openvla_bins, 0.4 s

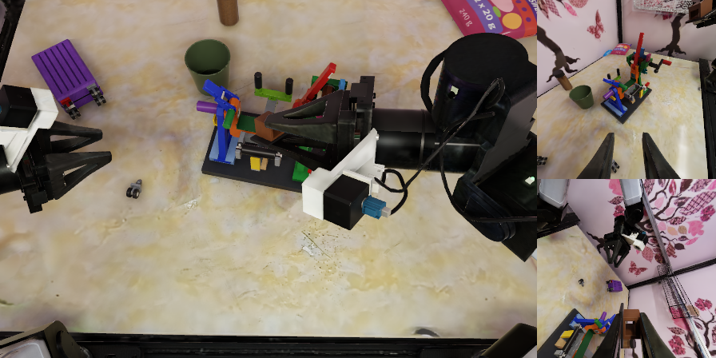R 13 -47 447, -97 -7 22, -8 -79 -61, 22. L -216 -39 547, 84 -26 48, 46 81 -36, 32. Camera 712, -1 -41 -91

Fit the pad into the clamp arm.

129 98 140 35 155 177 0 129 128 128 129 128 129 87
